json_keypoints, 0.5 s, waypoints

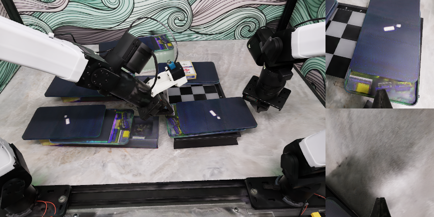R 231 -296 51, 24 -13 -96, -63 -77 -5, 0. L 201 -32 87, 17 -66 -73, -97 -26 1, 0. Camera -218 -13 508, 71 -1 -70, -3 -100 -2
{"right": {"points": [201.8, -280.3, 166.8, 237.2, -288.4, 52.0, 224.6, -303.9, 50.9]}, "left": {"points": [180.3, 47.1, 175.0, 191.1, -34.8, 87.3, 210.4, -29.7, 87.2]}}

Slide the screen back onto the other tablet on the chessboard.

{"right": {"points": [213.1, -267.1, 167.3, 248.6, -274.9, 52.5, 236.1, -290.4, 51.4]}, "left": {"points": [179.5, 47.1, 174.1, 190.4, -34.6, 86.3, 209.7, -29.5, 86.2]}}
